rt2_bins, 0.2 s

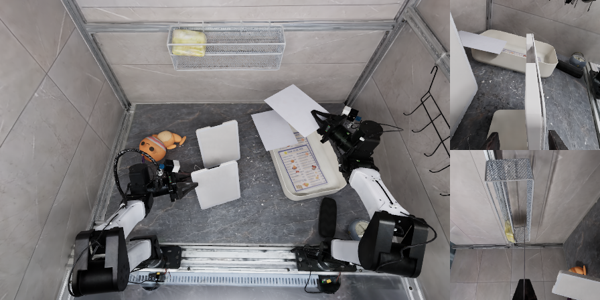R 418 -255 318, 83 56 -2, -2 0 -100, 0. L 238 165 166, 31 -94 -13, -91 -33 24, 43. Camera -104 28 932, 52 3 -85, 2 -100 -2

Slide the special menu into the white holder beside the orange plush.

0 128 128 128 128 128 128 255 126 134 129 129 128 128 135
